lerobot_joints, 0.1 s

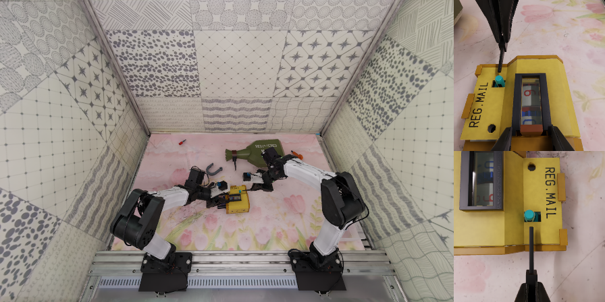R joints 26 103 71 -46 -27 -66, 298 -75 78, -3 50 -87, 100 7 1, 8. L joints -23 89 36 0 49 47, 247 63 79, 7 -86 -51, -100 -7 -2, 34. Camera -128 62 882, 63 0 -77, 0 -100 0
{"right_j1.pos": 26.1, "right_j2.pos": 103.2, "right_j3.pos": 71.5, "right_j4.pos": -45.6, "right_j5.pos": -27.2, "right_j6.pos": -66.0, "right_grip.pos": 9, "left_j1.pos": -22.7, "left_j2.pos": 88.9, "left_j3.pos": 36.1, "left_j4.pos": 0.1, "left_j5.pos": 49.0, "left_j6.pos": 46.8, "left_grip.pos": 37}

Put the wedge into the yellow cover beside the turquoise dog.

{"right_j1.pos": 26.1, "right_j2.pos": 104.4, "right_j3.pos": 71.4, "right_j4.pos": -45.3, "right_j5.pos": -27.7, "right_j6.pos": -66.6, "right_grip.pos": 0, "left_j1.pos": -22.6, "left_j2.pos": 90.4, "left_j3.pos": 35.0, "left_j4.pos": -3.3, "left_j5.pos": 45.6, "left_j6.pos": 46.9, "left_grip.pos": 0}
